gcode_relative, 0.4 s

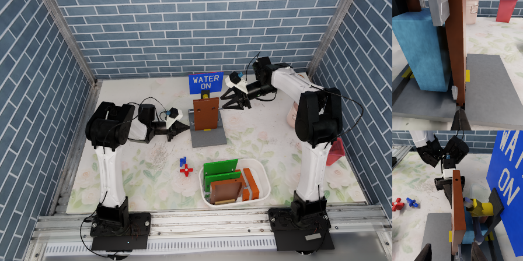R 404 -79 182, -7 90 -42, 100 7 0, 41. L 389 77 41, 17 -95 -25, -98 -18 -1, 0. Camera -179 35 836, 57 0 -82, -3 -100 -2

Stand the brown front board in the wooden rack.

T1 G91 G1 X7.3 Y12.6 Z0.1 A0.0 B-0.7 C-0.3 S34.7
T2 G91 G1 X1.0 Y-6.0 Z1.4 A-0.1 B-0.1 C0.4 S0.0
